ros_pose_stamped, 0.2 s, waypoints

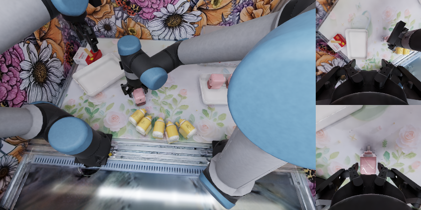R 264 129 77, 0 1 -100, 40 -91 -1, 64. L 330 304 304, -1 3 -100, -66 -75 -1, 85. Camera -120 10 689, 47 3 -88, 7 -100 0
right_pose: {position: {x: 0.2635, y: 0.1290, z: 0.0770}, orientation: {x: -0.978, y: -0.206, z: 0.000, w: 0.003}}
right_gripper: {position: 0.0643}
left_pose: {position: {x: 0.3299, y: 0.3038, z: 0.3041}, orientation: {x: -0.935, y: 0.354, z: 0.010, w: 0.011}}
left_gripper: {position: 0.0849}

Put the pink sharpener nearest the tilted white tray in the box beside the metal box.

right_pose: {position: {x: 0.2629, y: 0.1283, z: 0.0730}, orientation: {x: -0.979, y: -0.205, z: 0.001, w: 0.003}}
right_gripper: {position: 0.0646}
